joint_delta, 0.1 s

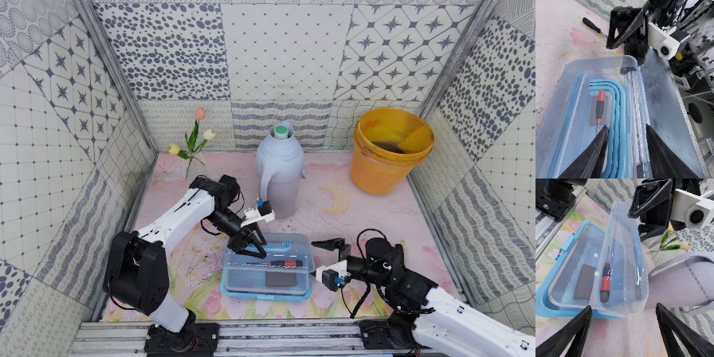R joints 41 38 17 -2 -21 -57, 165 -73 162, 39 84 -37, 73 -4 68, 76. L joints -24 89 71 -76 55 58, 180 78 197, -39 -74 -54, -84 6 53, 44. Camera -133 69 885, 63 -1 -77, -1 -100 0

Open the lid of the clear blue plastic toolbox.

R523527504544527520499 L500500500500500500490
